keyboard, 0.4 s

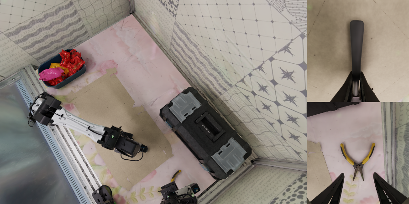R 106 852 -194, 22 97 11, 46 -1 -89, 68. L -119 917 19, 19 98 -6, -27 -1 -96, 17. Camera 938, 1 96 26, 100 -1 0

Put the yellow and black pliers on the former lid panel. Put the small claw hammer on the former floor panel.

R> a6 f42 s3 k1 j1 L> f2 z31
